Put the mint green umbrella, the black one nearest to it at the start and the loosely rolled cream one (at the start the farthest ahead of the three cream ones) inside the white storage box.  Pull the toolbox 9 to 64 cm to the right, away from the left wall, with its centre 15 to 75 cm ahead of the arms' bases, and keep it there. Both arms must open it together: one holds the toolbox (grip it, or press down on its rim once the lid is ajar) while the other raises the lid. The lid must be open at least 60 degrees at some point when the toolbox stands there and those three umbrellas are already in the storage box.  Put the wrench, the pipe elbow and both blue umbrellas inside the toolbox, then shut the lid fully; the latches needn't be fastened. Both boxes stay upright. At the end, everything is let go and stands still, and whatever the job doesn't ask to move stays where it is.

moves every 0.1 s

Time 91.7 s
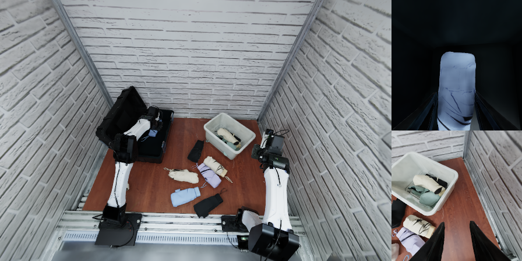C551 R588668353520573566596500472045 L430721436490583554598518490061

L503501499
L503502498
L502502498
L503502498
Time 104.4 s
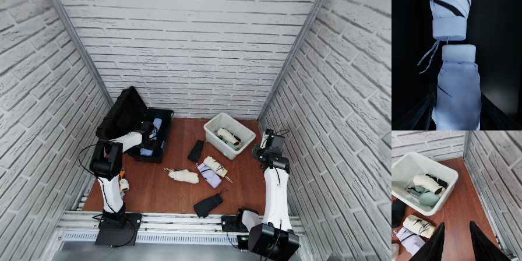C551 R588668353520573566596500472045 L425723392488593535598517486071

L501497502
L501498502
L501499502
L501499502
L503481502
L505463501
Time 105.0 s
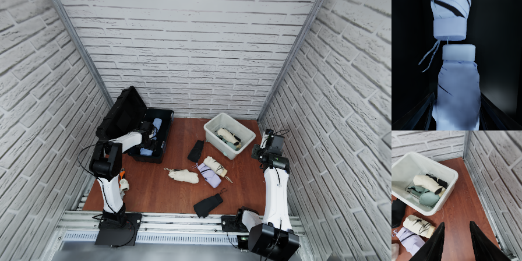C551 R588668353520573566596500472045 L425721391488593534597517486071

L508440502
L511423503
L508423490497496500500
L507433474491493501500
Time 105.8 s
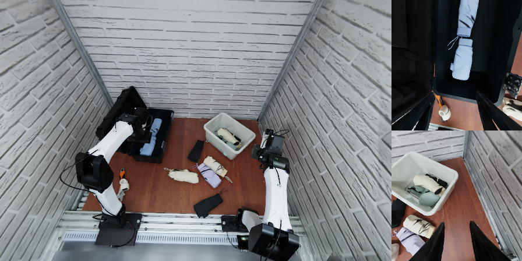C551 R588668353520573566596500472045 L424687375483595526598518500071

L480510412482483505500
L481512416484484505500
L480517419485484506500
L479520421485484506500
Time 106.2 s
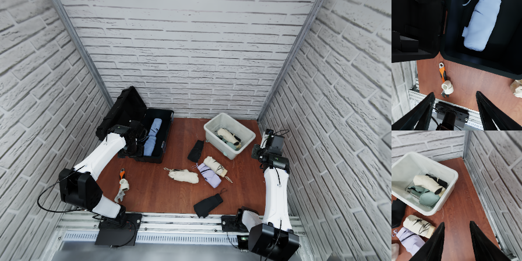C551 R588668353520573566596500472045 L417689349476597510597522513071

L479526428486485507500
L479530434487485507500
L482536450489487507500
L484539463490489507500
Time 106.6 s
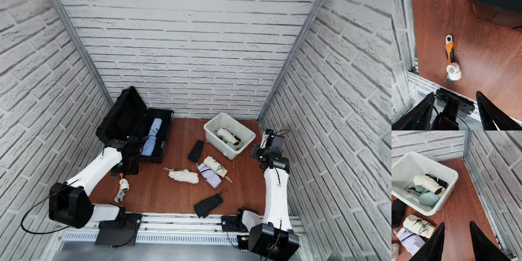C551 R588668353520573566596500472045 L411699329470595495593530522071

L489527482494492505500
L494515494497495503500
L497505501499497502500
L498503500
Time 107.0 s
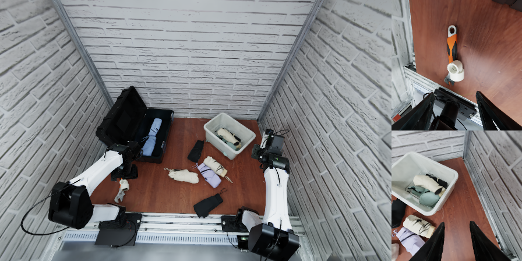C551 R588668353520573566596500472045 L409703326469595492591532526071

L497503498497499502500
L497503497497499502500
L498503497497499502500
L498503497497499501500
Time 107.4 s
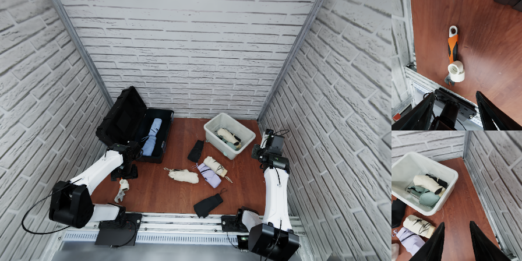C551 R588668353520573566596500472045 L409704326468594491591533526071

L499502497
L499501497
L500500498
L500500498
L500500498
hold
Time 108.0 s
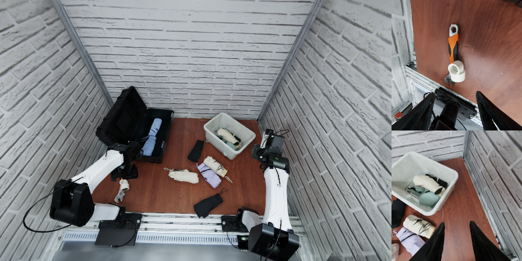C551 R588668353520573566596500472045 L409704326468594490590534526071

hold
hold
hold
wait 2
L496514497502500495500
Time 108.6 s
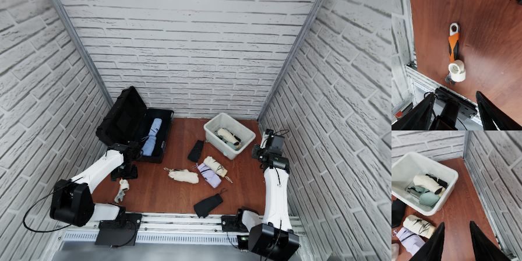C551 R588668353520573566596500472045 L408704326468594489590534526071

L492527493504499490500
L492537494505499487500
L497537502508501487500
L502533513509504490500
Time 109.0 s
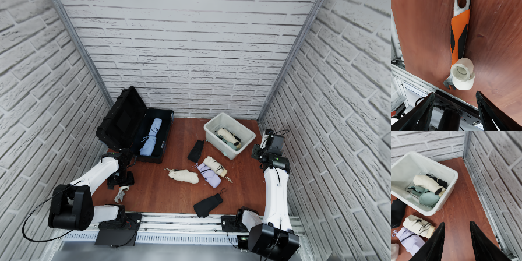C551 R588668353520573566596500472045 L404716319476596485591528531071

L503529516509504493500
L504520517509504495500
L504515516507503496500
L503511513506503497500
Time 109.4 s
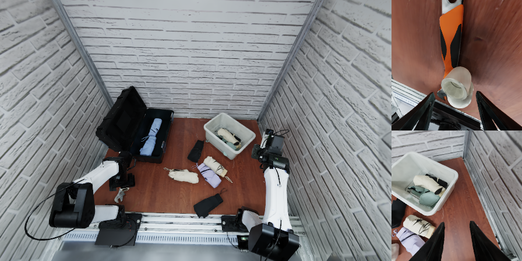C551 R588668353520573566596500472045 L404722320479597489592524530071

L503509512505502498500
L502509509504502498500
L502509508504502498500
L502507507504502498460
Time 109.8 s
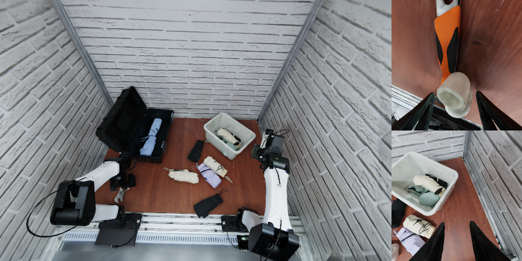C551 R588668353520573566596500472045 L404724321479597490593523529061

L503504507504501498460
L503502508504501498460
L502501508503501498460
L502501507503501498460
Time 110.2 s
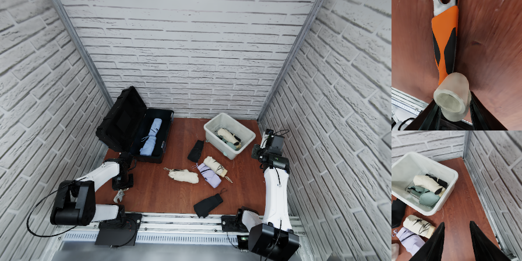C551 R588668353520573566596500472045 L404725321479597490593523530044

L502501507503501498460
L502501506503501499490
L502500504
L501500502
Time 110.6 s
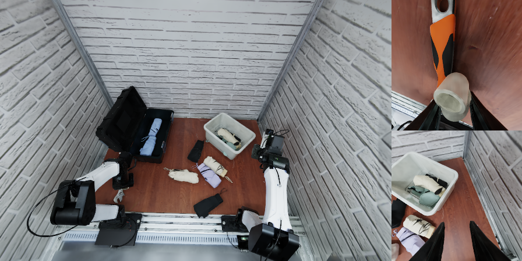C551 R588668353520573566596500472045 L404725323480598493593521530044

hold
hold
hold
L502480500
L503461501
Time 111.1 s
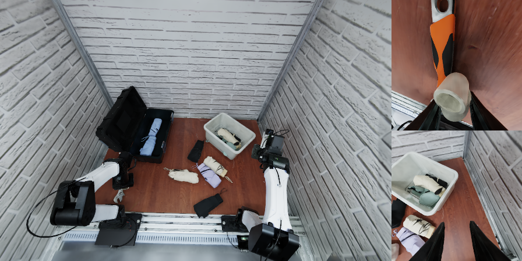C551 R588668353520573566596500472045 L404724323480598493593521530044

L504436503501501499490
L505421504501501498490
L513427517502505493490
L520440528502508489490
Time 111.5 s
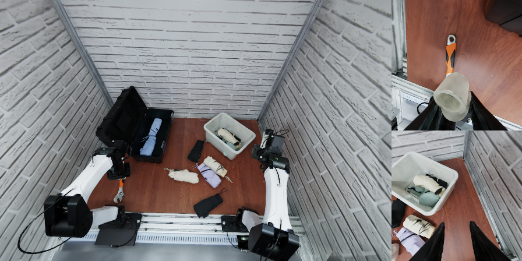C551 R588668353520573566596500472045 L406701331484599503594514530044

L528456544503511487490
L532466555505512486490
L536472563507513486490
L537475568510514485490
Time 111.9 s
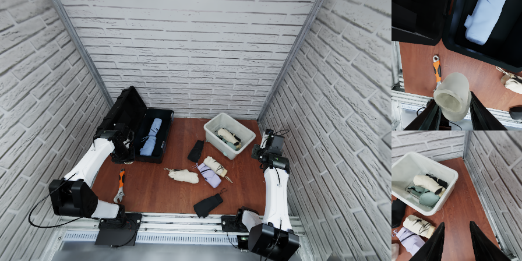C551 R588668353520573566596500472045 L415690349498600510598500519044

L538479572512514485490
L539483575513515485490
L542494578516516485490
L544502580518517484490
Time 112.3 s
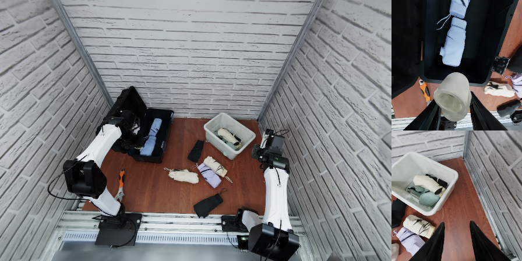C551 R588668353520573566596500472045 L426688370513597518599486505044

L540526561516515486490
L536544545515512488490
L529552528512508492490
L525553520510505495490
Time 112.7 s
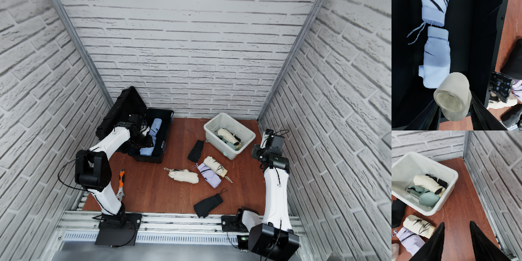C551 R588668353520573566596500472045 L434703378524595522597477494044

L521542522510503496490
L517533522510502496490
L514522522509501497490
L512517519508500497490
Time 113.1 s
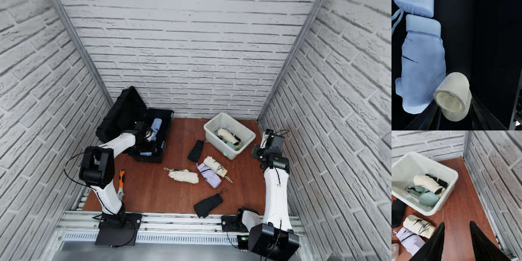C551 R588668353520573566596500472045 L438716380525593525597476490044

L511514515506500497490
L510515512505500497490
L508511511504499498514
L507506510503499498509
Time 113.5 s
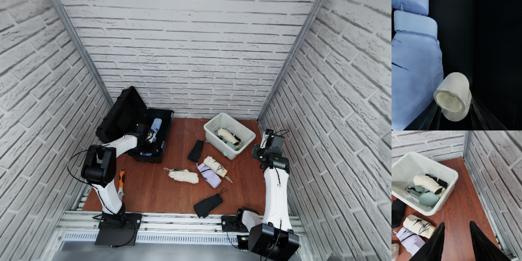C551 R588668353520573566596500472045 L439719381526593527596476490049

L506501510503500498508
L504501508
L504502507
L504502507
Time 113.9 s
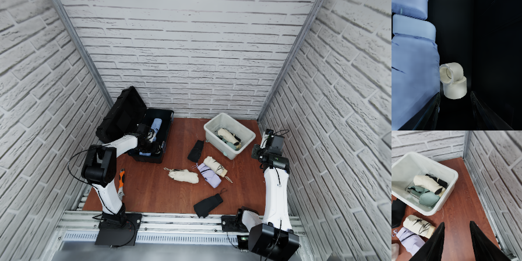C551 R588668353520573566596500472045 L440720382527592529596475489052

L504502506
L504501504
L503498503
L502497503
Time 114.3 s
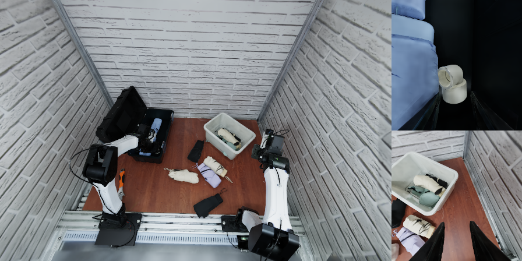C551 R588668353520573566596500472045 L440721382527592529596475489052

L501497502
L501497502
L500498502
hold
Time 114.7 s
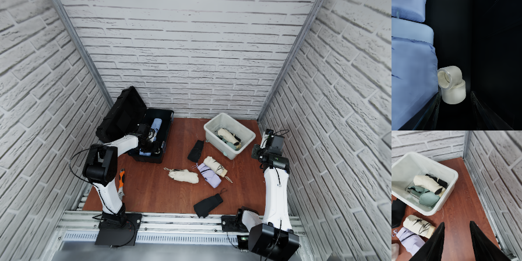C551 R588668353520573566596500472045 L440720383528591529596474489052

hold
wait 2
L496482500
L492463500
L487440500
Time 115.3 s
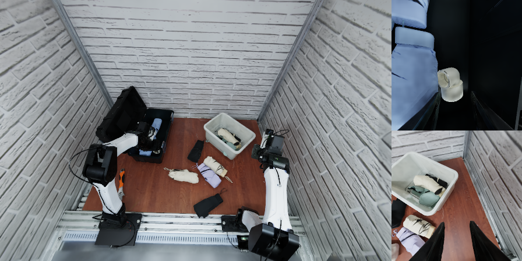C551 R588668353520573566596500472045 L441715385528591529596474489052

L484424496
L474422481500497503500
L468431465499495505500
L461459438496493507500
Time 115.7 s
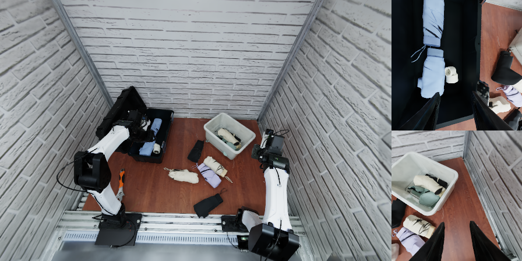C551 R588668353520573566596500472045 L435692384527590535596475491052

L456479425495492509500
L452498417495491510500
L452506417495491511500
L454511421496491511500
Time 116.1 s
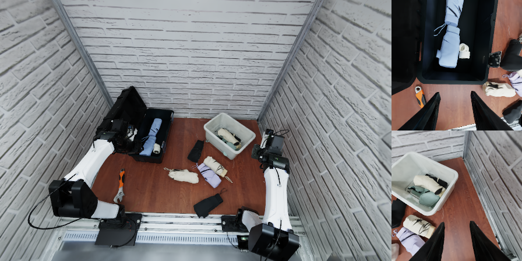C551 R588668353520573566596500472045 L422688360517592536598481501052

L455513424497491511500
L456519425496492511500
L456523425496492511500
L459531429495493510500
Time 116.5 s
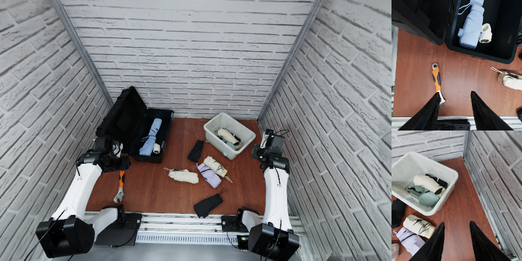C551 R588668353520573566596500472045 L408692339506592538599489512052

L463537433494494510500
L473544451493496509500
L481548466493498508500
L489534482495501505500
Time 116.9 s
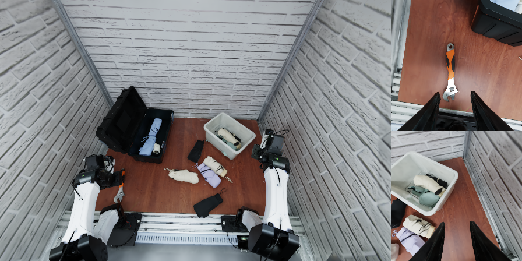C551 R588668353520573566596500472045 L400704324497594533598496520052

L491518493499501504500
L493504500502501504500
L495503500501501504500
L497504497
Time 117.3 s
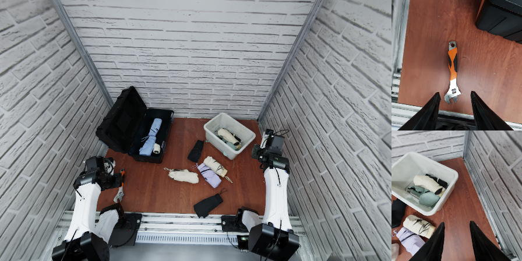C551 R588668353520573566596500472045 L399706324496594534598498519052

L497505495
L498505495
L499504496
L499501498
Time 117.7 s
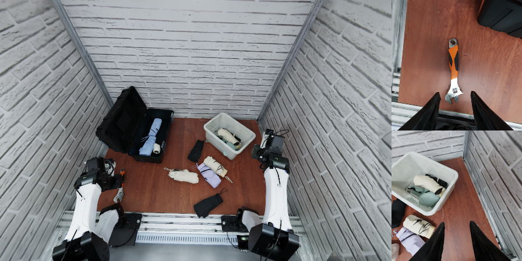C551 R588668353520573566596500472045 L399707323495595532598499518052

hold
hold
hold
hold
L497516505500501499500
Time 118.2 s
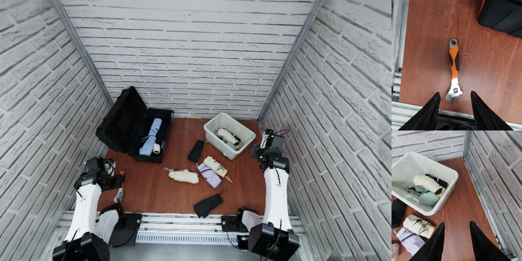C551 R588668353520573566596500472045 L398708323494594532598500518052

L493533510500503499500
L492544513500503500500
L494544518502504500500
L495528521506503501500
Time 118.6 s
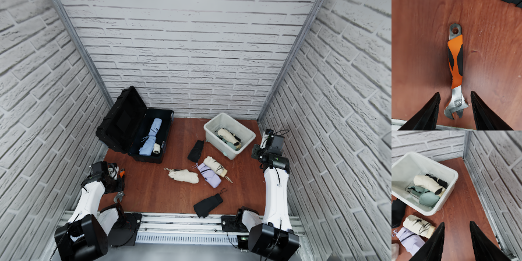C551 R588668353520573566596500472045 L397723322496597526598499517052

L495516521507502502500
L496506520508502502500
L498505515506501501500
L500507510503501500500
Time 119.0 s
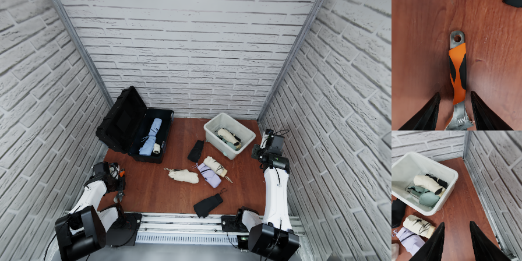C551 R588668353520573566596500472045 L395726326494595531599501517052

L501508507
L502506506502501499460
L502503504502501499460
L502500504501501499467
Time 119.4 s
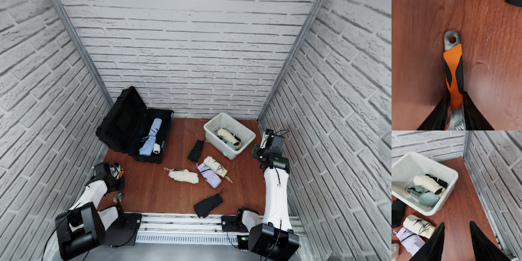C551 R588668353520573566596500472045 L395728327495595532599500517024

L501500503501501500477
L501500503501501500477
L501500503501501499477
L501500503
L501500503
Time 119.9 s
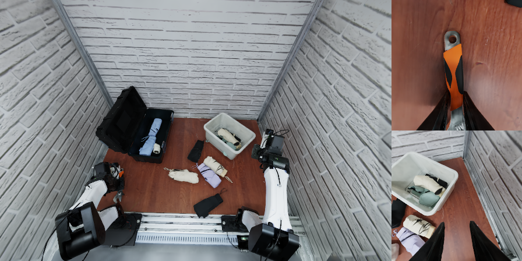C551 R588668353520573566596500472045 L395728328495595532599500516024

L502500502
L502500502
L502500501
hold
L501480499
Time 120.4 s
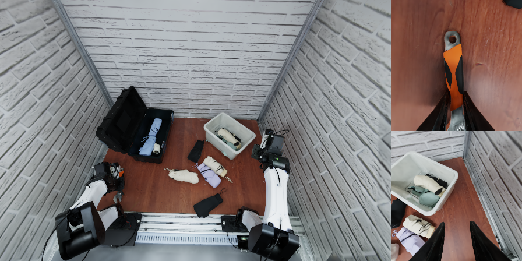C551 R588668353520573566596500472045 L395728328495595532599500516024

L502461497
L503442482
L503430471503502500490
L514428475503505497490
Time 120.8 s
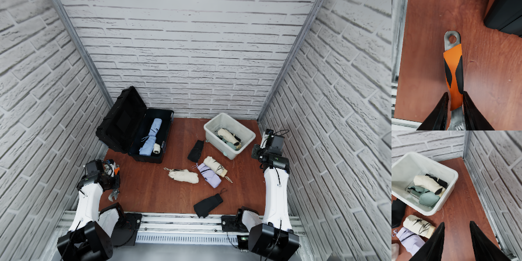C551 R588668353520573566596500472045 L394711325493592538599501517024

L530433484500509494490
L541442514500512491490
L543450537501510491490
L538460555501505491490
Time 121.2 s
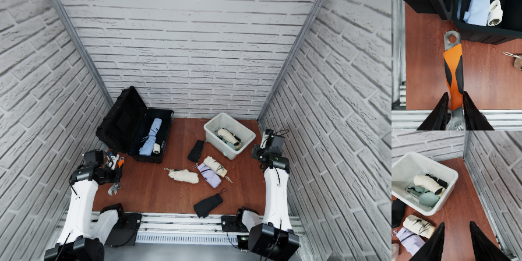C551 R588668353520573566596500472045 L406694331505592538600495499024

L532463565503501493490
L526465573507498495490
L524464579510498496490
L523466584511498496490
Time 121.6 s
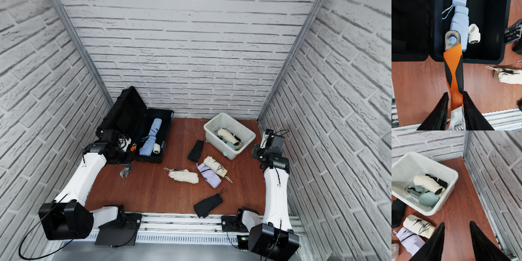C551 R588668353520573566596500472045 L417689352513593534599488494024

L524470586511499496490
L524475586510500495490
L525478585510501495490
L526481586510502495490
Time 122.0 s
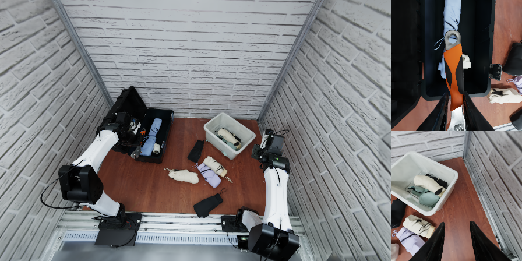C551 R588668353520573566596500472045 L425687378517592536598485491024

L527484585509503494490
L527490584509503494490
L526494582508503494490
L525503578507503494490
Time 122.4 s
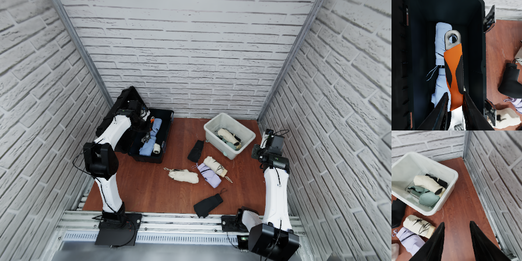C551 R588668353520573566596500472045 L433691406523589539597481486024

L524509575506503495490
L522524557502503496490
L520536540498502497490
L518543516494501498490
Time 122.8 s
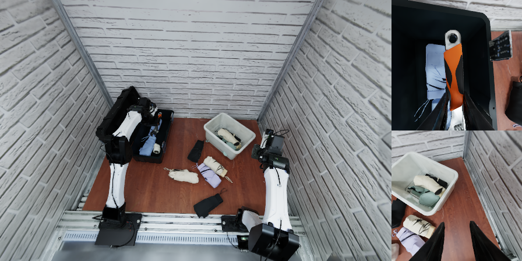C551 R588668353520573566596500472045 L439705425526588539596479483024

L516543504492500498490
L514532499494500498490
L513523501496499498490
L510514504
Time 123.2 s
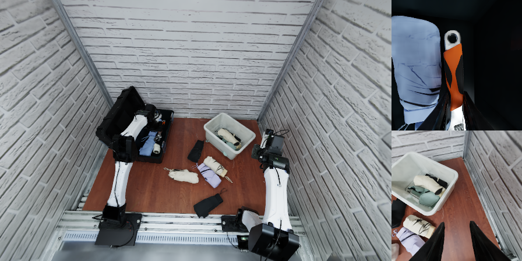C551 R588668353520573566596500472045 L442720423526592529596477485024

L508509505500499499490
L506508506500499499490
L505507506
L504499507501499499514
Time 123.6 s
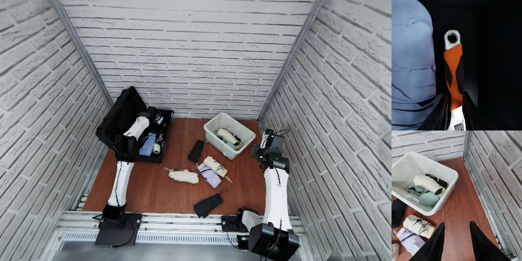C551 R588668353520573566596500472045 L444725423526593527596477485024

L504496506502499499510
L504495505502499499508
L503497501
L503499499
